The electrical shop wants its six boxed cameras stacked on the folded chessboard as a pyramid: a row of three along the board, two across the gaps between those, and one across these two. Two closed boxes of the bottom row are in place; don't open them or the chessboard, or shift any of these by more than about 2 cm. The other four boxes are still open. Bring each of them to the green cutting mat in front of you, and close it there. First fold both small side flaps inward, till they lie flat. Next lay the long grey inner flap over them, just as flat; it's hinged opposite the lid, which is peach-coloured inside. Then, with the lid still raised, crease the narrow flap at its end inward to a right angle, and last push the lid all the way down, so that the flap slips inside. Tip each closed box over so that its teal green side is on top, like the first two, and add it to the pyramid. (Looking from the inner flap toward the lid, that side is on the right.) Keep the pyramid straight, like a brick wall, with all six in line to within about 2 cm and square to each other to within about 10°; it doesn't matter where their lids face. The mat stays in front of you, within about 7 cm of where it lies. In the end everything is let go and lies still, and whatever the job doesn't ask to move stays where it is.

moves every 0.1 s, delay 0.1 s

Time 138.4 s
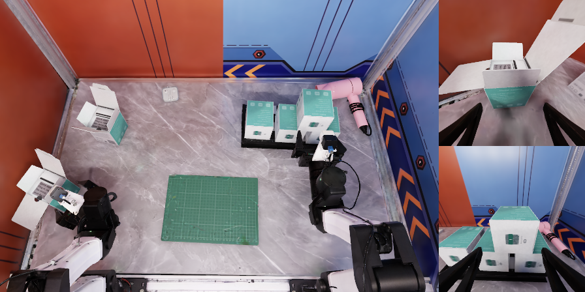C564 R575691358501504600600500499093 L386715322418533547549498587093

R491498466488484492500 L491508505496496500500
R490509466484482490500 L498499503
R487521465480481490500 L499497502
R487525464478481489500 L499497502
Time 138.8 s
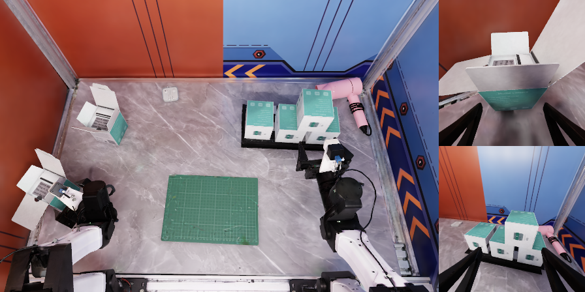C564 R572683347486509599599493515093 L384717323417535543546502589093

R485526462478480489500 L499498502
R485524461478480489500 L496499503501498500500
R486517462479480490500 L493500504500497500500
R486510462481480490500 L491500506500497500500
